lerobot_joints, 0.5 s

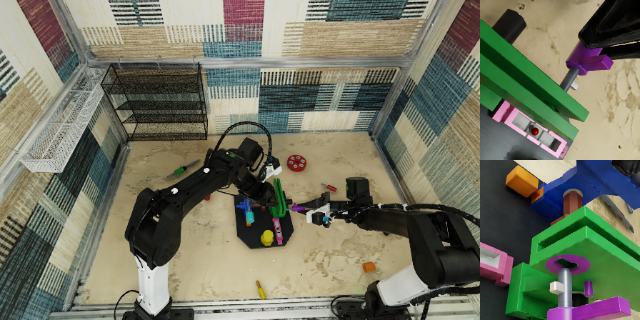R joints 4 87 32 9 -60 -91, 298 -141 103, 30 88 -36, 71 5 70, 17. L joints -38 108 92 -52 32 0, 293 -32 158, -8 -61 -79, -67 -56 50, 33. Camera -147 70 872, 65 -2 -76, -4 -100 -1
{"right_j1.pos": 4.4, "right_j2.pos": 86.7, "right_j3.pos": 32.0, "right_j4.pos": 8.9, "right_j5.pos": -59.8, "right_j6.pos": -91.1, "right_grip.pos": 18, "left_j1.pos": -37.5, "left_j2.pos": 108.0, "left_j3.pos": 92.2, "left_j4.pos": -52.1, "left_j5.pos": 32.1, "left_j6.pos": 0.0, "left_grip.pos": 35}

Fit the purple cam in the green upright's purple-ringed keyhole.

{"right_j1.pos": 4.5, "right_j2.pos": 87.1, "right_j3.pos": 32.3, "right_j4.pos": 10.0, "right_j5.pos": -59.0, "right_j6.pos": -90.6, "right_grip.pos": 2, "left_j1.pos": -37.5, "left_j2.pos": 108.0, "left_j3.pos": 92.2, "left_j4.pos": -52.1, "left_j5.pos": 32.1, "left_j6.pos": 0.0, "left_grip.pos": 36}
